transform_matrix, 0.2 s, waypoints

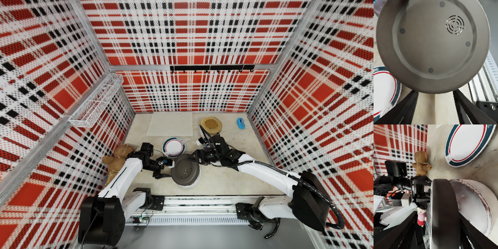R 204 57 176, -4 86 -51, 21 -49 -85, 66. L 159 185 107, 5 -74 -67, -100 -6 -1, 65. Camera -49 62 796, 64 6 -77, 8 -100 -1
right matrix: 0.978 0.206 -0.043 0.204 0.141 -0.489 0.861 0.057 0.156 -0.848 -0.507 0.176; gripper: 0.066
left matrix: 0.031 -0.998 0.054 0.159 -0.670 -0.061 -0.740 0.185 0.742 -0.013 -0.670 0.107; gripper: 0.065

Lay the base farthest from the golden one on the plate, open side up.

right matrix: 0.933 0.161 -0.321 0.191 0.357 -0.325 0.876 0.048 0.037 -0.932 -0.361 0.168; gripper: 0.055
left matrix: 0.031 -0.998 0.055 0.160 -0.667 -0.061 -0.743 0.184 0.745 -0.013 -0.667 0.108; gripper: 0.066
